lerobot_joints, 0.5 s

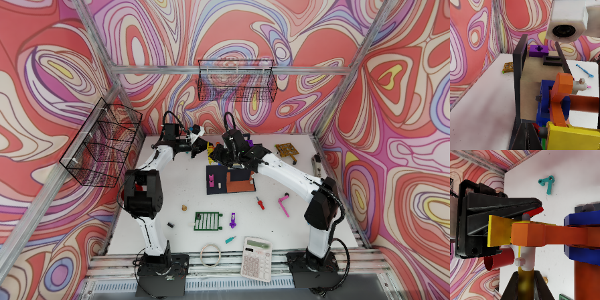R joints 46 110 103 -29 -6 58, 372 103 254, 47 64 -60, 4 -70 -71, 13. L joints -3 111 87 -17 73 39, 445 118 242, 17 -97 -19, -98 -17 3, 0. Camera -123 65 890, 64 -2 -77, -2 -100 1
{"right_j1.pos": 46.4, "right_j2.pos": 110.3, "right_j3.pos": 102.7, "right_j4.pos": -29.1, "right_j5.pos": -6.2, "right_j6.pos": 58.1, "right_grip.pos": 15, "left_j1.pos": -2.9, "left_j2.pos": 111.1, "left_j3.pos": 86.7, "left_j4.pos": -17.3, "left_j5.pos": 72.8, "left_j6.pos": 39.3, "left_grip.pos": 0}

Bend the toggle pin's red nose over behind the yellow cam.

{"right_j1.pos": 46.4, "right_j2.pos": 110.3, "right_j3.pos": 102.7, "right_j4.pos": -29.1, "right_j5.pos": -6.2, "right_j6.pos": 58.1, "right_grip.pos": 0, "left_j1.pos": -2.9, "left_j2.pos": 110.2, "left_j3.pos": 86.7, "left_j4.pos": -16.7, "left_j5.pos": 72.3, "left_j6.pos": 39.2, "left_grip.pos": 0}
